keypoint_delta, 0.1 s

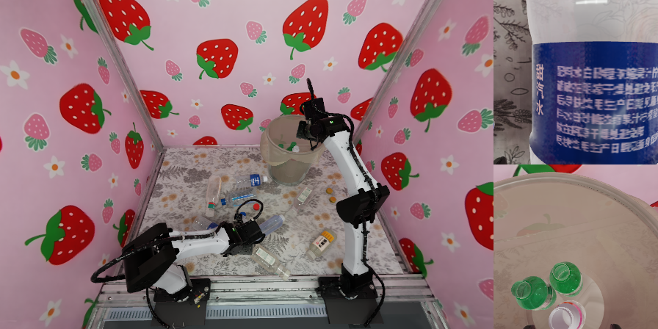R 250 567 644, 9 69 71, 98 8 -21, 47. L -46 853 273, 0 96 29, 100 2 -6, 79. Camera 883, -1 77 64, 100 1 0

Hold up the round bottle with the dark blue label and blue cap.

R497482480480501496489507501 L503512506501498500510501503
